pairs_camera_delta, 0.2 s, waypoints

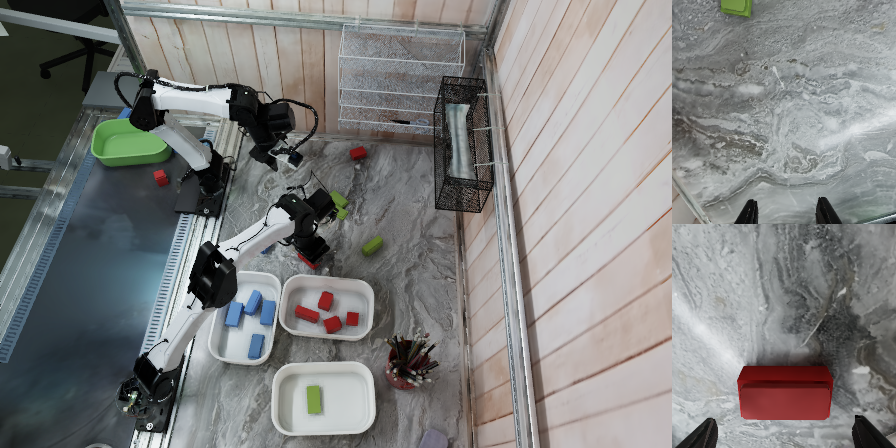R -78 77 1325, 7 44 89, 74 58 -34, 78. L -169 -177 1368, 23 49 84, -56 77 -30, 34. Camera 1233, 0 -51 -86

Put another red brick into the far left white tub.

R: position x=+0 y=+7 z=+18 rotation rx=-0.4 ry=-0.3 rz=+0.3 grip=+1 | L: position x=+0 y=+0 z=+0 grip=-1
